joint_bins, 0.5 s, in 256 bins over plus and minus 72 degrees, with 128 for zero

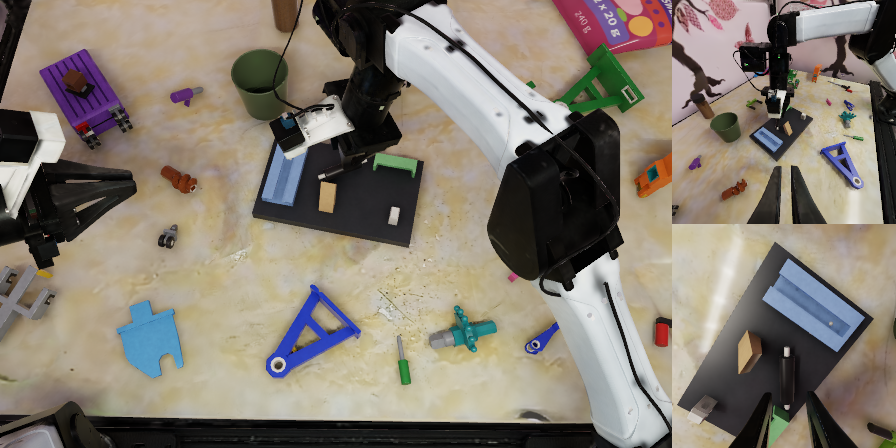R joints 33 145 139 -81 -15 -80, 392 8 67, -10 24 -97, 91 41 1, 33. L joints 21 66 52 -57 72 70, 250 230 236, 44 -85 -29, -89 -46 0, 9. Camera -2 12 712, 41 1 -91, 1 -100 -1

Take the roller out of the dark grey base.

128 125 117 136 129 128 94 128 128 128 128 128 128 23
